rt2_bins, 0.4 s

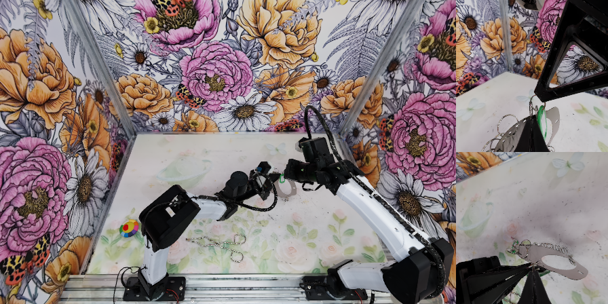R 327 -157 228, 56 31 -77, -2 -92 -39, 1. L 330 -126 193, 46 -89 -4, -89 -46 2, 2. Camera -138 58 886, 65 0 -76, 0 -100 0

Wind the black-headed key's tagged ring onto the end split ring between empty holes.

0 128 128 128 128 128 128 255 128 128 128 127 128 128 255
